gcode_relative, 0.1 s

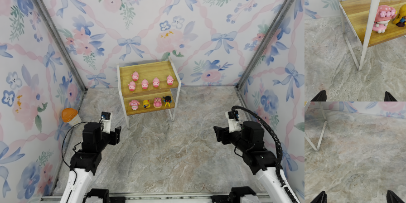R 296 -268 212, 82 17 -55, 20 -98 0, 70. L 301 261 216, 83 -19 -53, -22 -97 0, 69. Camera -79 63 907, 61 1 -79, -1 -100 -2

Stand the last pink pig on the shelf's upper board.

T1 G91 G1 X0.4 Y-0.3 Z0.0 A0.0 B0.0 C0.0 S70.3
T2 G91 G1 X0.0 Y0.0 Z0.0 A0.0 B0.0 C0.0 S69.8
